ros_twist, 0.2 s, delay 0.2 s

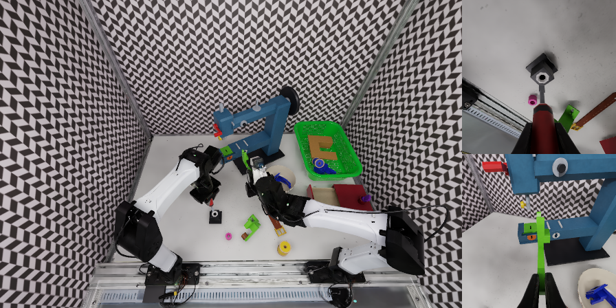R 303 1 246, 91 31 -30, 32 -95 1, 9. L 227 164 167, -7 -9 -99, 75 -66 0, 21. Camera -120 72 884, 63 1 -78, -1 -100 -2

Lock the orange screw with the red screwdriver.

right_twist: {linear: {x: 0.010, y: -0.005, z: -0.006}, angular: {x: -0.01, y: 0.02, z: 0.03}}
right_gripper: {position: 0.000}
left_twist: {linear: {x: 0.002, y: -0.004, z: -0.005}, angular: {x: 0.01, y: -0.03, z: 0.01}}
left_gripper: {position: 0.000}
